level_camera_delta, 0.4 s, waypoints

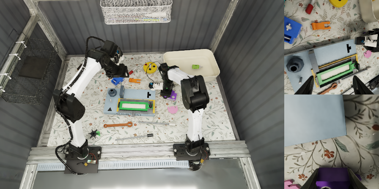R 133 942 546, -1 100 -1, 25 1 97, 47. L -130 745 561, 39 90 20, 91 -33 -25, 59. Camera 959, -2 86 50, 100 3 0

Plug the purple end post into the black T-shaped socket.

R442420529509557537455 L500500500500500500501
